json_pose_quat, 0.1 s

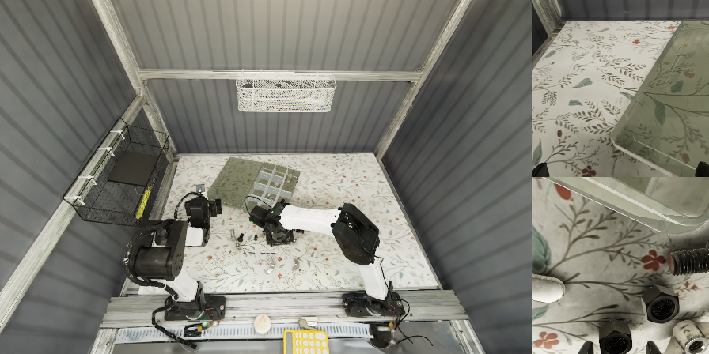R 233 -1 25, 13 -14 -98, 4 -99 14, 33. L 399 327 81, 89 19 -42, 16 -98 -9, 94. Camera -129 71 877, 63 -1 -77, -2 -100 0
{"right": {"position": [0.233, -0.001, 0.025], "rotation": [0.071, 0.995, 0.024, 0.064], "gripper": 0.033}, "left": {"position": [0.399, 0.327, 0.081], "rotation": [0.082, -0.840, -0.045, -0.534], "gripper": 0.094}}

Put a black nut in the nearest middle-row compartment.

{"right": {"position": [0.236, 0.003, 0.017], "rotation": [0.061, 0.996, 0.016, 0.069], "gripper": 0.034}, "left": {"rotation": [0.082, -0.840, -0.046, -0.535]}}
